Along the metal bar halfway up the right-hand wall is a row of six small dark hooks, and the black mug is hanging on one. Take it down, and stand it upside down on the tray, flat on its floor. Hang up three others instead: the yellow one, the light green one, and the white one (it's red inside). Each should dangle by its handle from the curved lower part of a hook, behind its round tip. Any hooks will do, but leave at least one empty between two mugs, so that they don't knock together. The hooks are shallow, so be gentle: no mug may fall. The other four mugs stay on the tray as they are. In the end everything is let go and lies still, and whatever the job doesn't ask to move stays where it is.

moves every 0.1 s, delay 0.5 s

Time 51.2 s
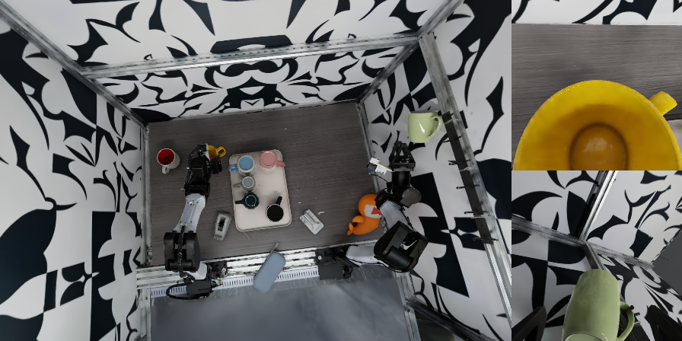C579 R635696315487464593460416462093 L451755317504567574599490504082

R453515482475478540500 L563403469496507466490
R453515483474479540500 L562399468497507466490
R452514484473480540500 L560395467499508467490
R453512484472481539500 L559393466500509468490
R452509484471481539500 L556396467503510471490
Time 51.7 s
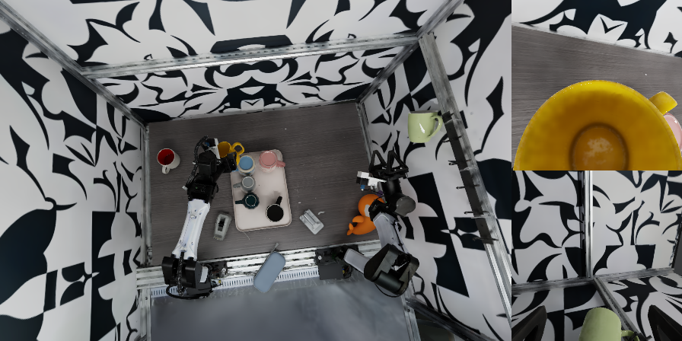C579 R615694306469472591504404472093 L474727312528567568591459503082

R453508485471482539500 L552403467504510473490
R452506485470483538500 L544417470505510477490
R452504485469483537500 L537427474505509480490
R452500483468483535500 L529437479506508484490
R452497483468483534500 L524442483508507486490
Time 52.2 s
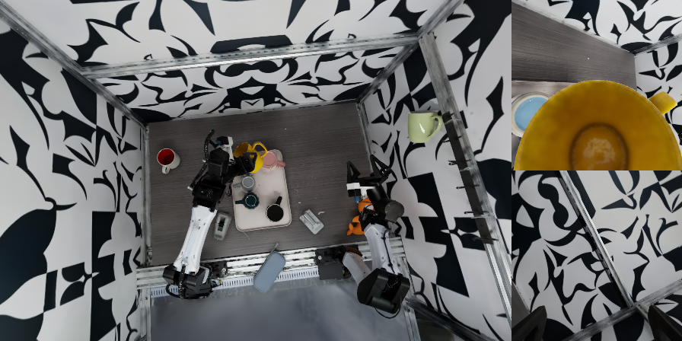C579 R590692297450478584549413507093 L499700302556560558571429505082

R451493480468482532500 L516453488508506489490
R450487478469481530500 L510461492508505491490
R454481475473482527500 L506464494509504493490
R457478474476483523500 L505464495510504493490
R462481486481488517500 L505462495510504493490
